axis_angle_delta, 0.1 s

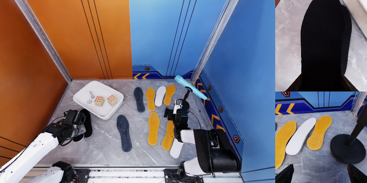R 381 -313 81, 91 -8 -41, -9 -100 -1, 92. L 225 310 95, 40 29 -87, 51 -86 -6, 64. Camera -61 -64 788, 65 0 -76, 0 -100 -1

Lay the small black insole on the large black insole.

right position: 0.0 0.0 0.0
left position: 2.1 -0.8 -1.9; rotation: -0.62 -0.77 -0.14 3.9; gripper: 2.3
